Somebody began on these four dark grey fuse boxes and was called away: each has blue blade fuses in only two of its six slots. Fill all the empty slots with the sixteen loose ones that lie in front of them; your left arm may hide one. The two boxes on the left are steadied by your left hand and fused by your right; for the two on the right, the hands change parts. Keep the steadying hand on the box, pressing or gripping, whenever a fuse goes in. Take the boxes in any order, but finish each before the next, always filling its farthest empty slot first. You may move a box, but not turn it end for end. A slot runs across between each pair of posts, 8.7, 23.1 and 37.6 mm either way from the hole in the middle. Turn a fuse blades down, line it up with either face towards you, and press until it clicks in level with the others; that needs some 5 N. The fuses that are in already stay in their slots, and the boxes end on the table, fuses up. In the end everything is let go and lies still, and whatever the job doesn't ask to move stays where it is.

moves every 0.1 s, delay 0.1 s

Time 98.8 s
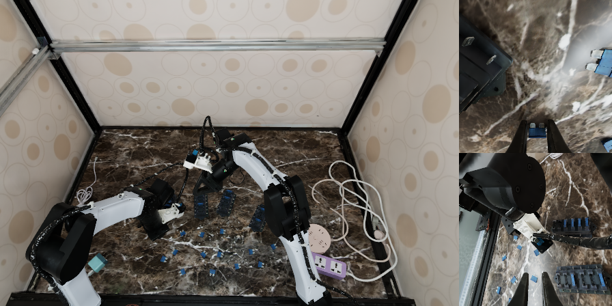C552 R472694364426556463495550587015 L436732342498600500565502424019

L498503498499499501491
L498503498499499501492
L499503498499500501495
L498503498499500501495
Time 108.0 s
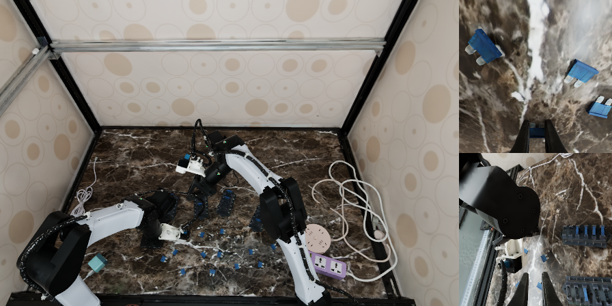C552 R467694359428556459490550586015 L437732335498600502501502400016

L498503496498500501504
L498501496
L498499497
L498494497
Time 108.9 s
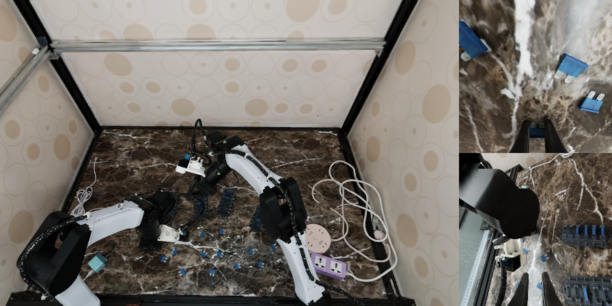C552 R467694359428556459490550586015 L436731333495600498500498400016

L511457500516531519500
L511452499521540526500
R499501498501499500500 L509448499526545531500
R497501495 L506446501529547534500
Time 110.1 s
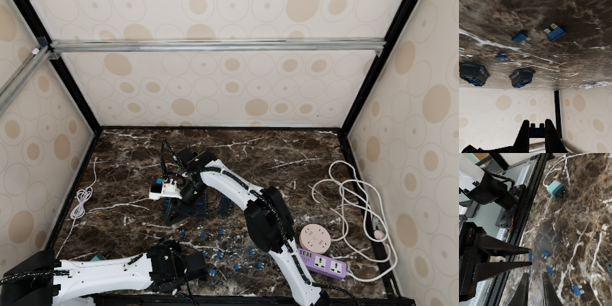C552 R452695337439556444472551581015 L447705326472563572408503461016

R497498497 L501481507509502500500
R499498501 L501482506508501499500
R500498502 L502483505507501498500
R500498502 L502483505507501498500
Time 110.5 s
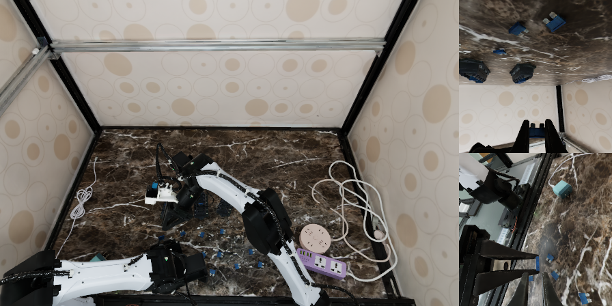C552 R451694334440556443470551581015 L447704327471560574407501463016

R500498502 L502485504506501498500
R500498502 L502490503504501498500
R500498502 L501494502
R500498501 L501497501
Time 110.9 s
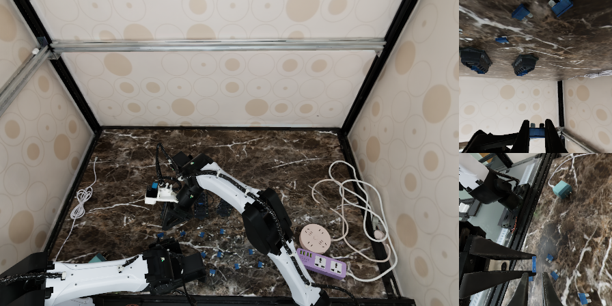C552 R451694334440556443470550581015 L447701327473557578407504464016

hold
hold
hold
hold
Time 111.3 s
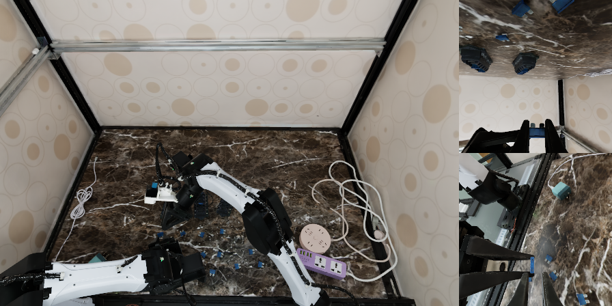C552 R450694335440556443469550581015 L447700328473556578407505465016

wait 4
R500498500
R500498500
R498498498
R495500496
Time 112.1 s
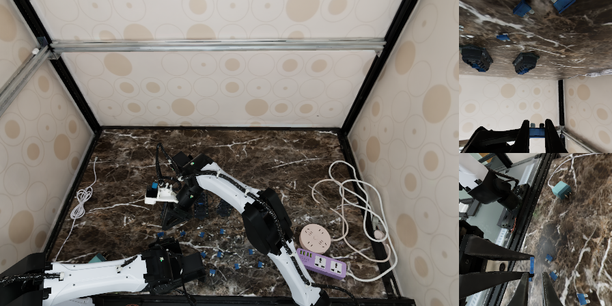C552 R451695335440556443469550581015 L447700328474556578407505465016

R491502493
R488505489
R488506488
R490507490501501500500
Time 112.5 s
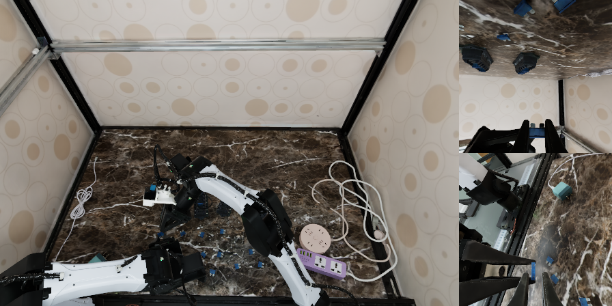C552 R449696332440556443470550581015 L447700328474556578407505465016

R493505496
R496504498
R497504498
R497504498
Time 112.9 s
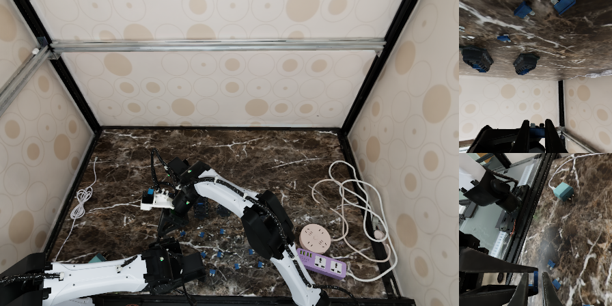C552 R448697331439557444470549582015 L447701328474557578407505465016

R498503497
R498502497
R499502497
R499502497
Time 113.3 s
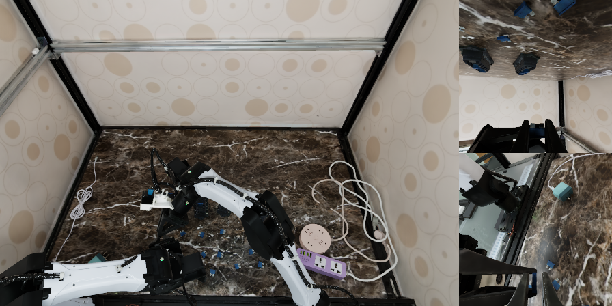C552 R447697331439557445470548582015 L447701328474557578407505465016

R500502498
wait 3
R500503498
R500504497
R500504497
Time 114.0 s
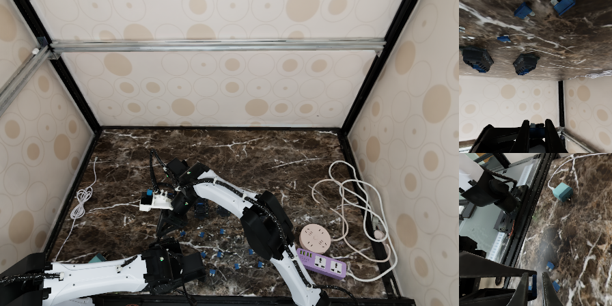C552 R447697331439557445470548583015 L447701327474557578407505465016

R500502497
R500502497
R500502497
R501502497
R501502497
R501502497
R501502498
R501502498
R501501498
R501501498
R501502498
R501502498
R501502498499500499494
R501501498499500499494
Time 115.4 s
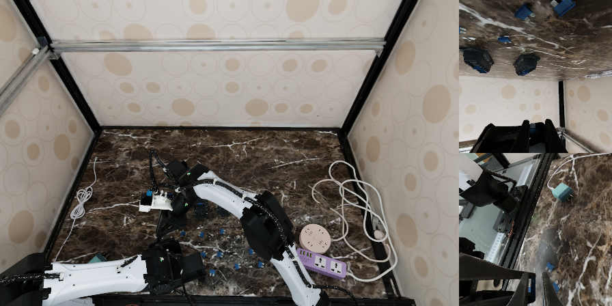C552 R447698330439557445470548583014 L448701327474558578406505465016

R501501499499500499493
R501501500500500500494
R501501501500500500495
R500501501
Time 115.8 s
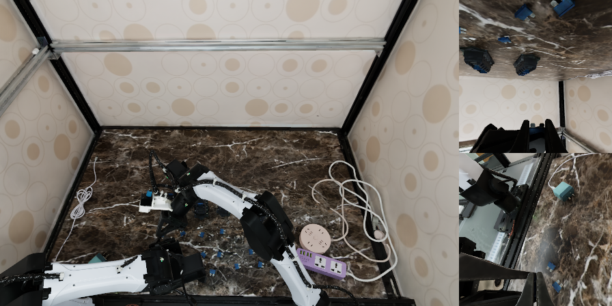C552 R447698330439557445470548582004 L448701327474557578406505465016

hold
hold
R500501501500500500504
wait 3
L500500500500500500540
L500500500500500500540
L501501500499500500539
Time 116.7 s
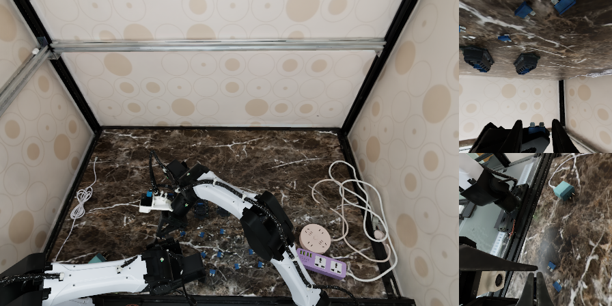C552 R447698330440557445471549582004 L448700327474556578406505466042

R499500502 L501502499499499500516
R499500502 L501503498498499499508
R498500502 L501503498
R498500502 L500504498
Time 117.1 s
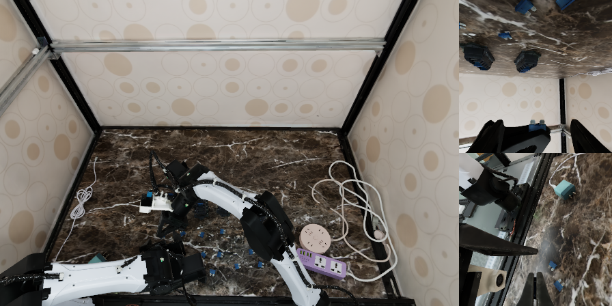C552 R447698329440557444471549582004 L448700328474556579406505466069

R498500502 L500504498
R498499503 L500505495
R498498503 L501505493
R502496506 L498506489497498500500
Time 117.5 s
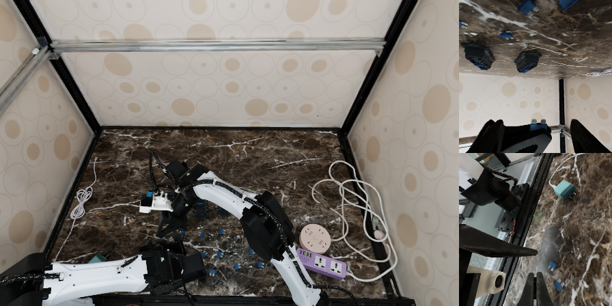C552 R447698330440557444471549582004 L448700328474556579407507465069

R505494510 L494507486496496499500
R524495522504502501500 L474506489492487493500
R540497533506503502500 L456505493488477486500
R560502546509506502500 L437503500483464477500
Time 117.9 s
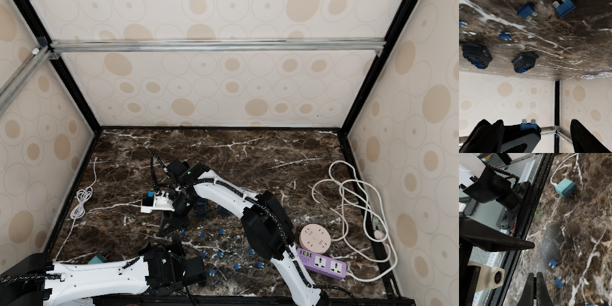C552 R450698331440558444470548582004 L446700326472559576410511459069

R573502547511507501500 L422501507482453473500
R568497544514506503500 L428508509479448470500
R558492541517504505500 L445514510479448467500
R545492537518504505500 L468517517481448464500
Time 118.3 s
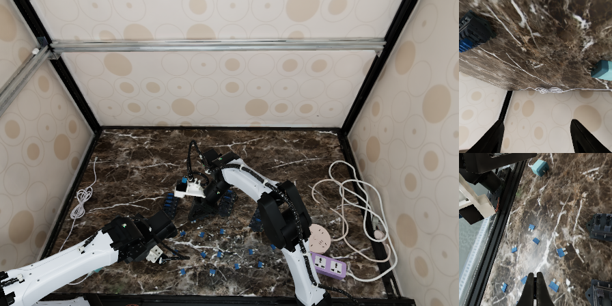C552 R471703347435561454480544587004 L421697332457576549450524417069

R536496533517505504500 L483519522483447463500
R523498530517506504500 L499523528484446463500
R513498530518507504500 L510524532486443463500
R500497529519508505500 L524525536487440463500
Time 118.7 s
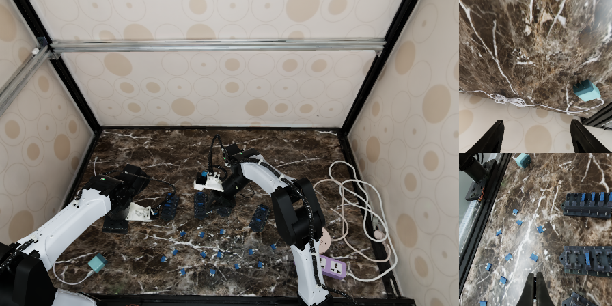C552 R482705355432564464484535592004 L409700344465593513514519403069

R491495528519509505500 L534525539486437464500
R477494526518511506500 L549527544485435464500
R467493525518513506500 L559528547484433464500
R451492520517513507500 L567528544483437466500
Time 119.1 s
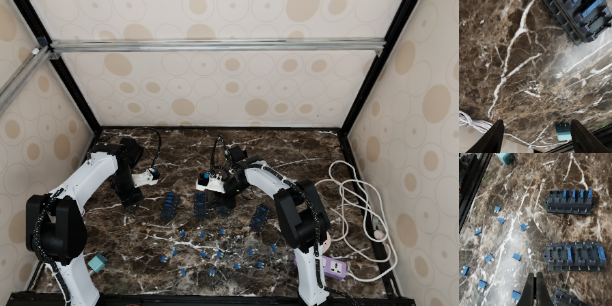C552 R481710359429566477490524597004 L415708363493599493571500430069

R440490518517514508500 L571526542482440467500
R431487518517515509500 L561521529484454473500
R427487517517517509500 L552517518487466478500
R435489519514516509500 L537513504490479484500
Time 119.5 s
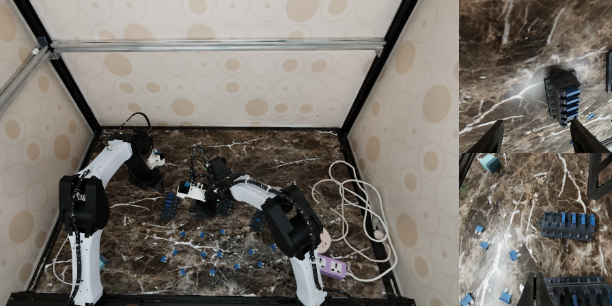C552 R464713357427567489496512599004 L429718378522597487594475479069

R446496521511515508500 L531511500495489488500
R465500525507513506500 L527512498497495490500
R477495530507511506500 L523516495498498492500
R483486530507508507500 L521518492497500493500
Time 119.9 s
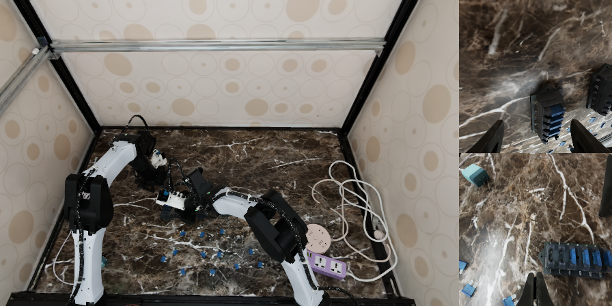C552 R450717354426567498503507600004 L435721380530595487595469493069

R484483527508506508500 L519518492497501493500
R485484524507504508500 L518514494498501493500
R487487521506504507500 L516513494498501493500
R489486520506504506500 L514512493497501493500
